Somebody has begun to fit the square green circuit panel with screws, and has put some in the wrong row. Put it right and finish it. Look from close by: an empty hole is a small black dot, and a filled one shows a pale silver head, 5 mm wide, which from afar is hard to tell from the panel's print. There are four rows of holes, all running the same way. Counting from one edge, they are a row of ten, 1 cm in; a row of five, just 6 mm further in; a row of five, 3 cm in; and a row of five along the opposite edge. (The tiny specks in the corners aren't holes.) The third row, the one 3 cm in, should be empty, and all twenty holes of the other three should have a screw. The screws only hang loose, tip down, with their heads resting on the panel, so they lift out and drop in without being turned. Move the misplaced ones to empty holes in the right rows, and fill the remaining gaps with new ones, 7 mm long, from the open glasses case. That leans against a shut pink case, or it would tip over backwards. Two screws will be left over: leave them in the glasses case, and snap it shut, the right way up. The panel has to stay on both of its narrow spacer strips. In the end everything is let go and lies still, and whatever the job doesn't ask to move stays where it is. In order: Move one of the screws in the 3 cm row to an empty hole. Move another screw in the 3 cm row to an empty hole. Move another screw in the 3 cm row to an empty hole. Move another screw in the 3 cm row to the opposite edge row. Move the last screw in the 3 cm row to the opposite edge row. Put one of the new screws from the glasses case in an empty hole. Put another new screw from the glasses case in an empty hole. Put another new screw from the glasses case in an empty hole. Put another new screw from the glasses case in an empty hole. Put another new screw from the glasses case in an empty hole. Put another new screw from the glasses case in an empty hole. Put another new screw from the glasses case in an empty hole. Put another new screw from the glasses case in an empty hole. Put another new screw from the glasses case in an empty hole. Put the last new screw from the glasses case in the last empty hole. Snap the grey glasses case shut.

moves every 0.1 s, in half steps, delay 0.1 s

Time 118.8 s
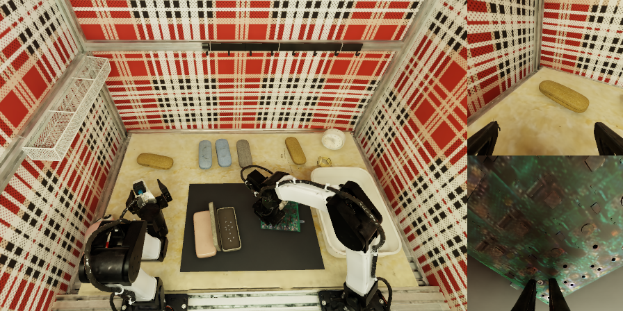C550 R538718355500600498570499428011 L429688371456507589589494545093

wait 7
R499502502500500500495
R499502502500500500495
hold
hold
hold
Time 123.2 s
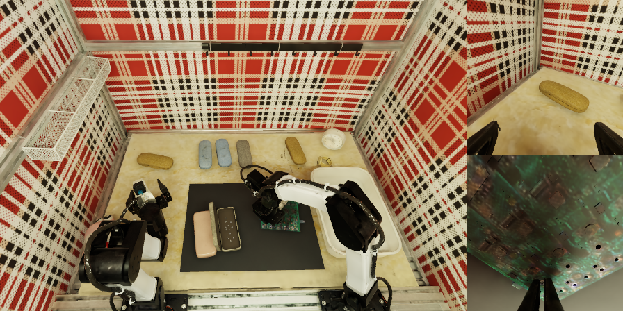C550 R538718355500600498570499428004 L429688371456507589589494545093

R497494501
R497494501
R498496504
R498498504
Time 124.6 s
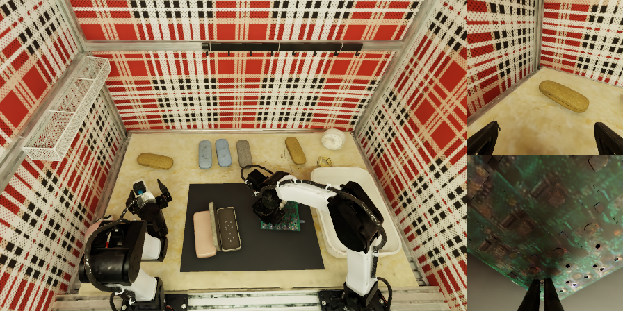C550 R538718355499600498573500432004 L429688371456507589589494545093

R499500502500490500500
hold
hold
hold
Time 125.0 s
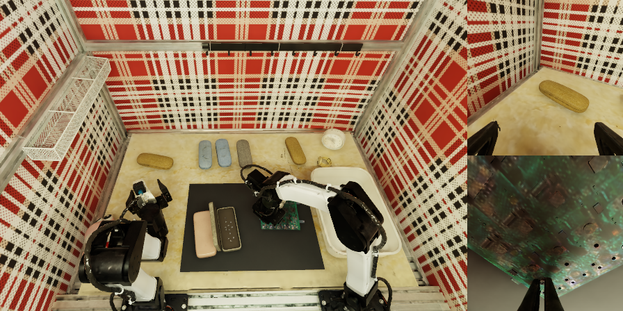C550 R538718355499600498575500434004 L429688371456507589589494545093

hold
R499480502504500502496
R500460500506500505500
R500452500508502506500
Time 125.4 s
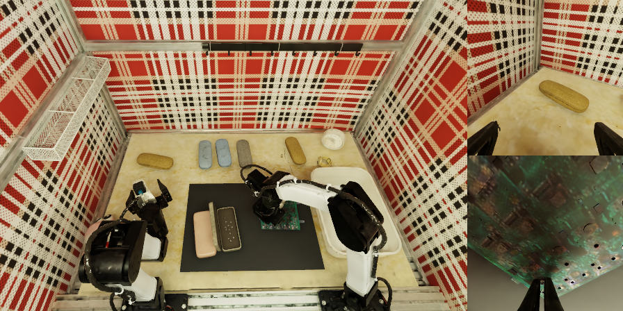C550 R538717355499600499576500435003 L429688371456507589589494545093

R500452500508502506507
R502462514504486502500
R504470529499470497500
R502478546498456495500
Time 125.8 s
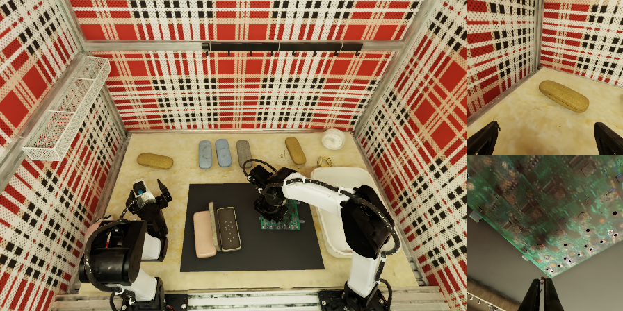C550 R537709356495600503578506438003 L429688371456507589589494545093

R505494554497450492500
R511518552493444488500
R511526550489442486500
R511524554490440489500
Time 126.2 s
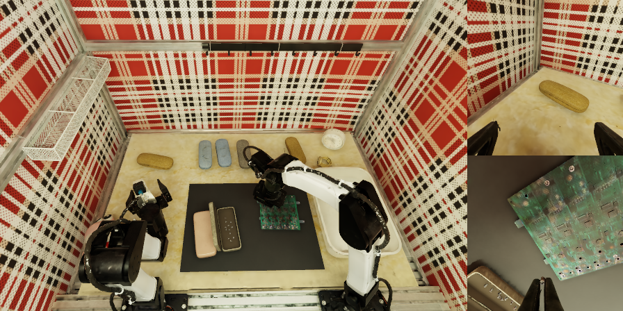C550 R537704366495600503592506460003 L429688371456507589589494545093

R508522557492440489500
R509526551492440489500
R508530544492444489500
R509532527492456489500
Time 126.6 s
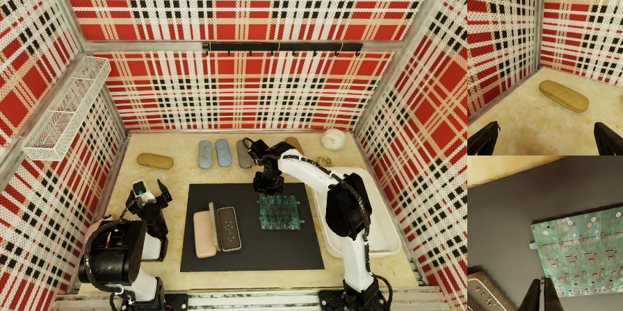C550 R537704375496600502599504483003 L429688371456507589589494545093

R512538517491470491500
R513542515493480492500
R510544516495486493500
R506540514496492494500
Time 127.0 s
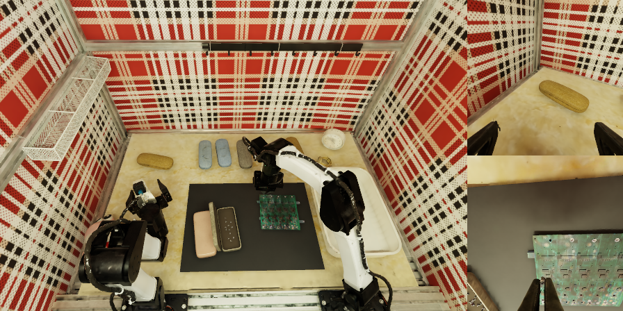C550 R538706379498600500600502500003 L429688371456507589589494545093

R506540512495494496500
R506538512
R505542513
R505546513
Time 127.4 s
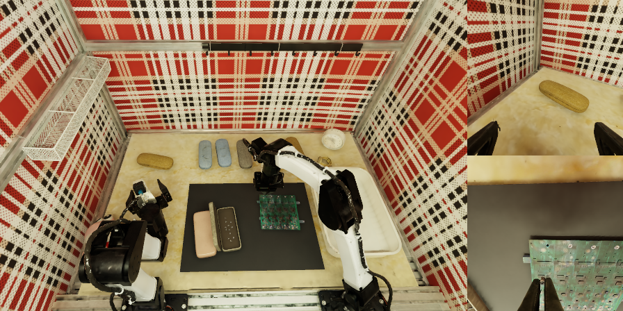C550 R538707379499600499600501503003 L429688371456507589589494545093

R503548512
R505546509
R505542504
R505540503495502496500
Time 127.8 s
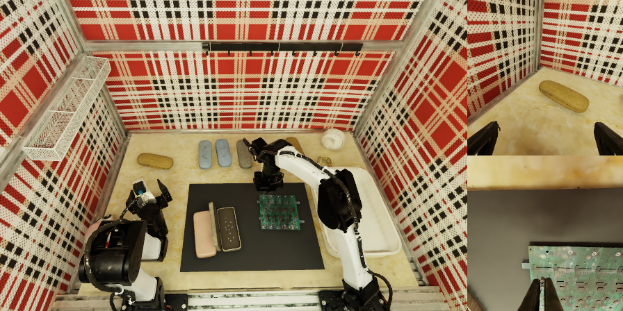C550 R538709380499600499600501503003 L429688371456507589589494545093

R505538503495502496500
R506538501495502496500
R506534501495502496500
R504522500
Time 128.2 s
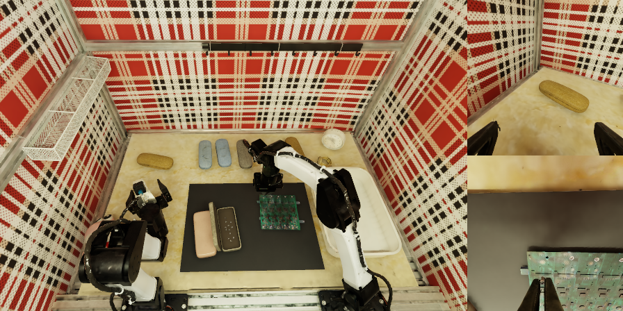C550 R539712380500600498600500503003 L429688371456507589589494545093

R501506503
hold
hold
hold
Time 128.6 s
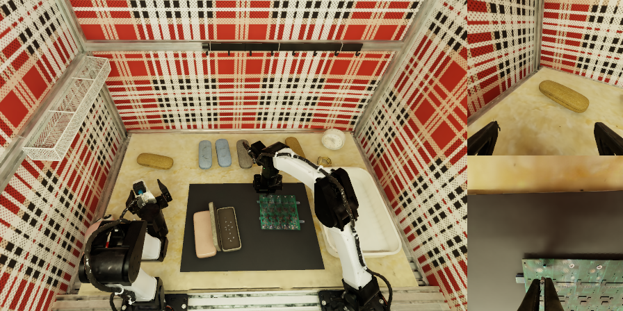C550 R539714381500600497600500503004 L429688371456507589589494545093

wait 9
R501502503
R502508505
R502512505
R503514504
R504516502
R504516500
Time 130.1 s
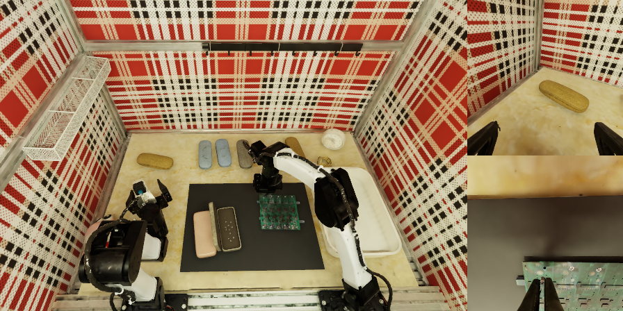C550 R539714382500600499600500502004 L429688371456507589589494545093

R504516497
R504516495
R504516495
R504516495
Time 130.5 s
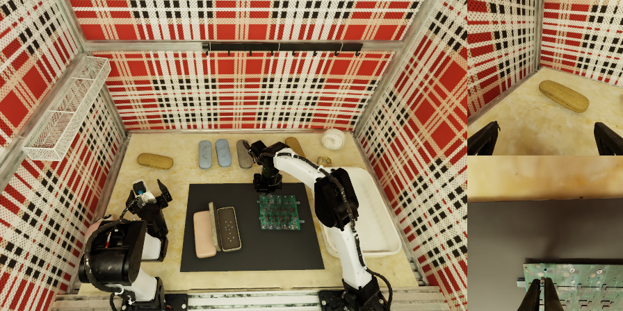C550 R539714382500600499600500502004 L429688371456507589589494545093

R504512495
R504510497
R504508497
R501504498
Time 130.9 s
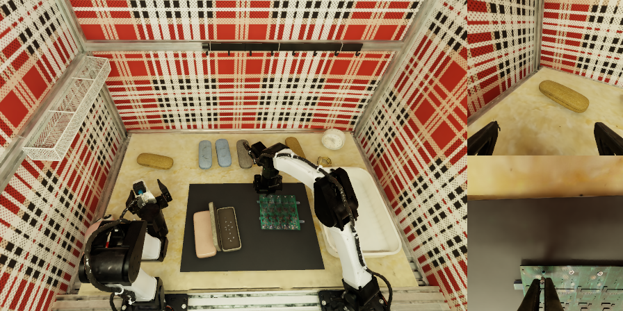C550 R539716381501600498600500502004 L429688371456507589589494545093

hold
hold
hold
R499504502500492500500
R498508504500484500500
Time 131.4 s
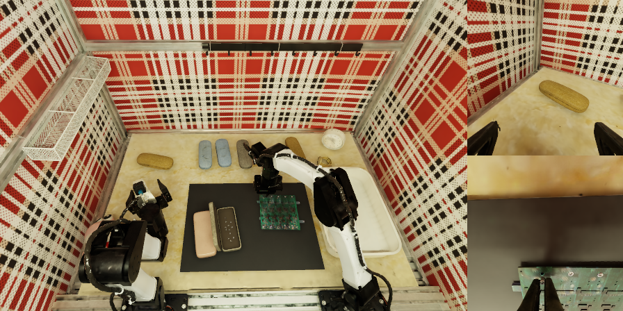C550 R539716381501600497600499502004 L429688371456507589589494545093

R498508504500486500500
R498506504502490501500
hold
hold
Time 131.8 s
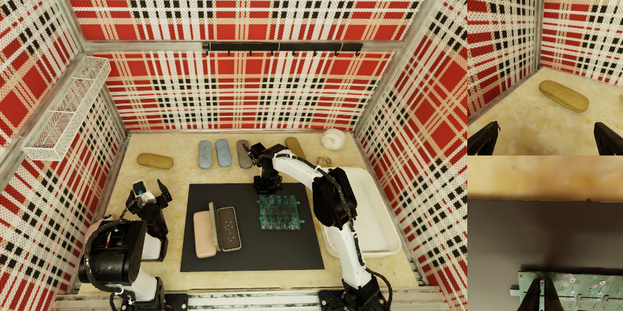C550 R539718381501600497600499508004 L429688371456507589589494545093

R499496502
R499496502
R499496502
R500496500
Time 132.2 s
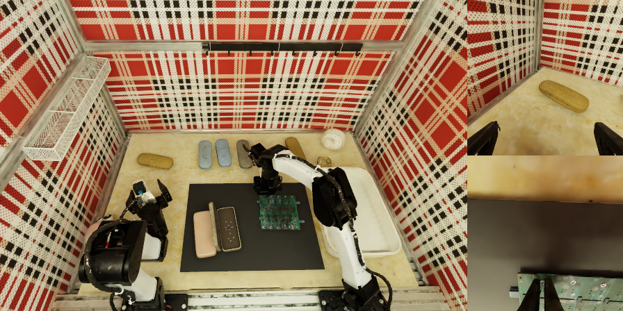C550 R539718381501600498600499509004 L429688371456507589589494545093

R500496500
R500496500
R499494502
R499494502
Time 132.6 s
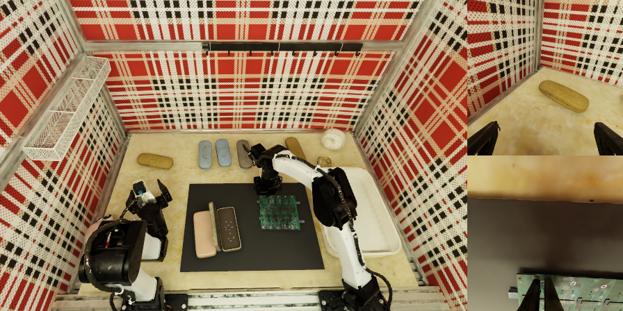C550 R539718381501600497600499509004 L429688371456507589589494545093

R499494502
R499494502
R499494502
R499494502
R499494502
R499494502
R499494502
R499494502
R499494502
R499494502
R499494502
R499494502
R499494502
R499494502
R499496502
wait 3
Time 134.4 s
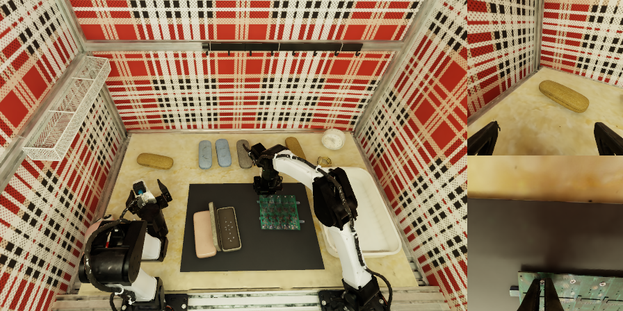C550 R539718381501600498600500509004 L429688371456507589589494545093

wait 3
R500502500
R500504500
R500504500498500499514
R500504500498500499506
hold
R497504501
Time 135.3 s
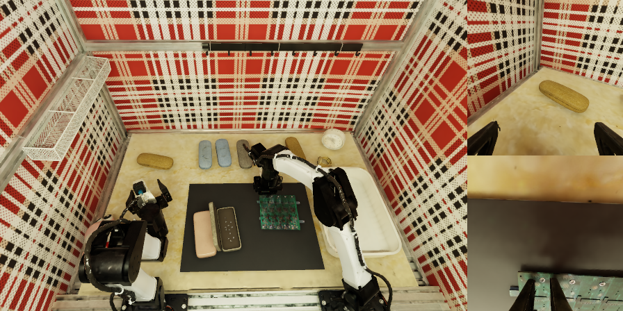C550 R539718381501600498600500509011 L429688371456507589589494545093

R497504501
R497504501
R498506499
R497486501504500502500
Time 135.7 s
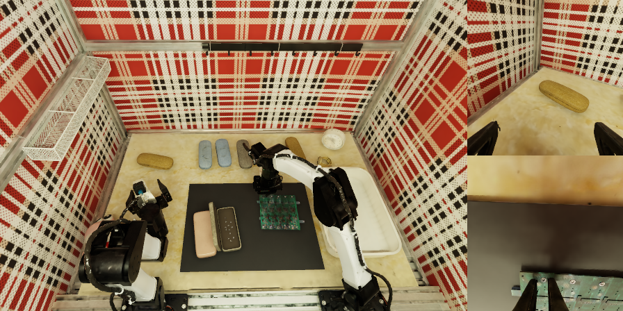C550 R539717382500600499600500509009 L429688371456507589589494545093

R496468505506500505500
R496460505508500506500
R495454506510500507500
R510434503509500504511 L518496491489504499460
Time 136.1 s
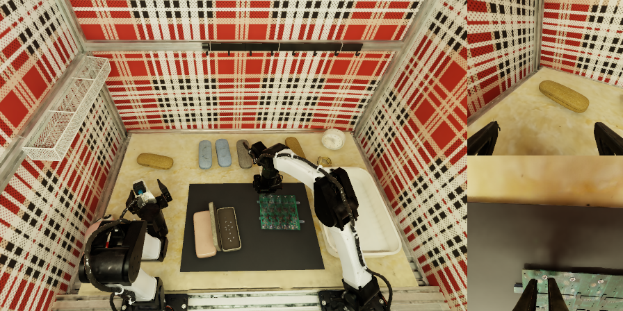C550 R539715383499600500600501509009 L429688371456507589589494545093

R524420496507500503511 L533492483481510498460
R537408491506498501506 L547488476473514496460
R532426493 L533510478472508498460
R537428491 L537538478461508497466
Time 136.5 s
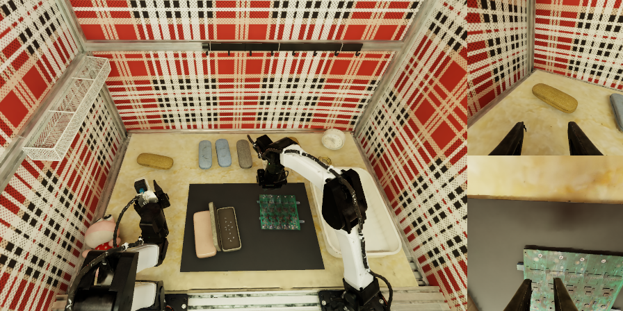C550 R542705383497600504600503508019 L434680369461508592592494539034

R543432485 L542552474454508498485
R552424481499498497500 L551534467457510497500
R544430483 L538518472466504497500
R548438483503496499500 L543524467463504498500
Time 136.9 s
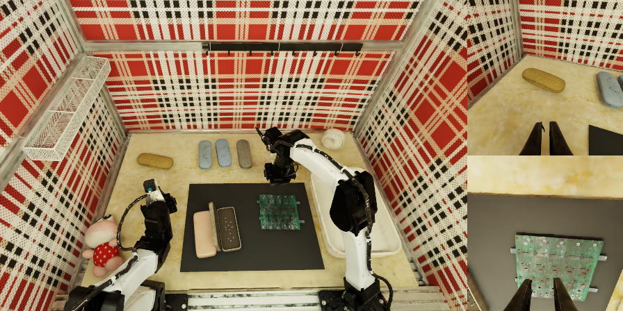C550 R549693382497600505600503508019 L444682365470523593595498531009

R554452480 L551534458456504499500
R564460478501496498500 L561528452456506499500
R570470474 L561518447458506500500
R570476474499496497500 L554520444460502501500
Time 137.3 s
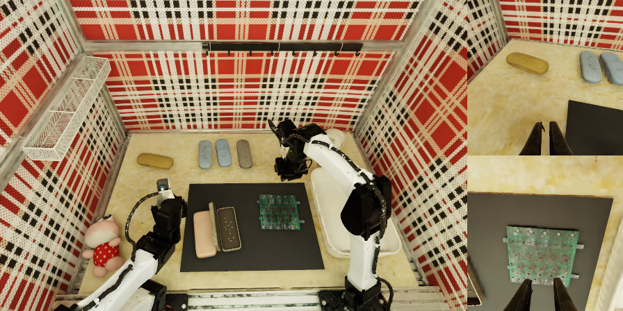C550 R556686381496600508600503508019 L455683361478537590597501523009

R569480473499494497500 L553524441459502502500
R548486479499494497500 L528522451467496504500
R548490479501494498500 L527518453469496505500
R551494478501494498500 L534516452469498505500
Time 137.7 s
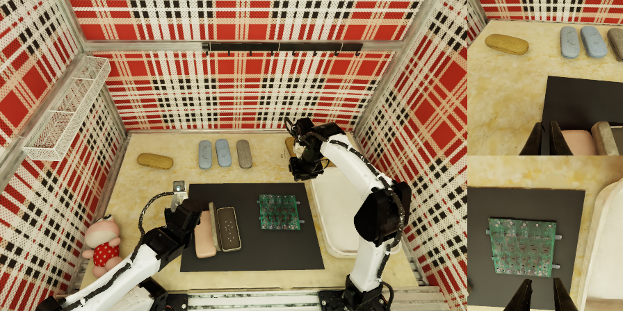C550 R567682379497600509600502509019 L468684354485553583599504515009

R562496477501494498500 L551508449468502502500
R549494486 L535504459475498501500
R547496490504494500500 L532506458474496503500
R548500488503492499500 L536508453471498504500
